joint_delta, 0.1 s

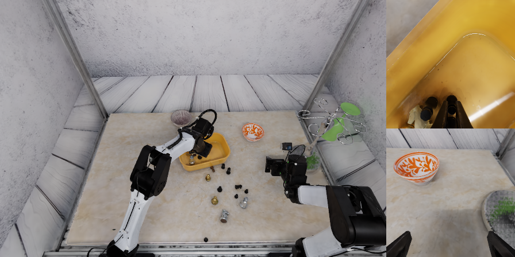R joints -1 89 25 34 3 -1, 392 -319 81, 88 -7 -48, -5 -100 5, 96. L joints -32 136 108 -37 0 0, 477 16 28, 37 -22 -90, -52 -85 -1, 9. Camera -122 55 887, 66 1 -76, 0 -100 -1

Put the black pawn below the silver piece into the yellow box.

L499496497500500499513
